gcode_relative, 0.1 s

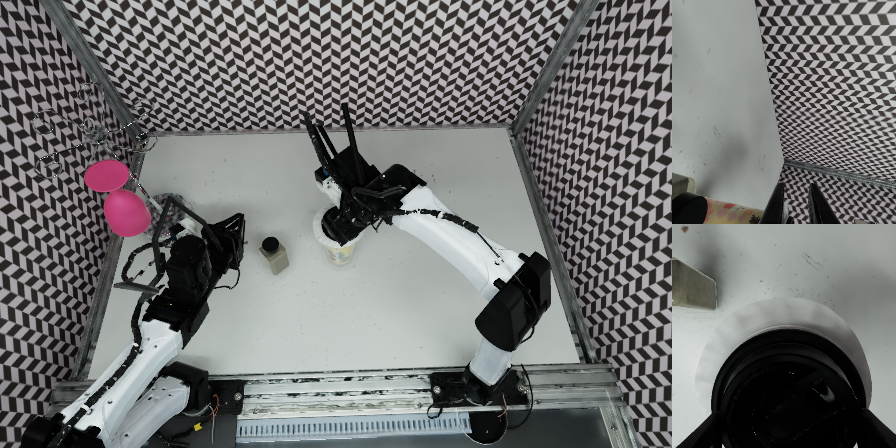R 319 -26 195, 29 25 -92, 66 -75 0, 70. L 323 198 205, 92 -30 -27, 26 -8 96, 14. Camera -88 5 927, 48 -1 -88, -3 -100 0

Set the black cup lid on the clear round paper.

T1 G91 G1 X0.0 Y0.0 Z0.0 A0.0 B0.0 C0.0 S67.2
T2 G91 G1 X0.0 Y0.0 Z0.0 A0.0 B0.0 C0.0 S14.3
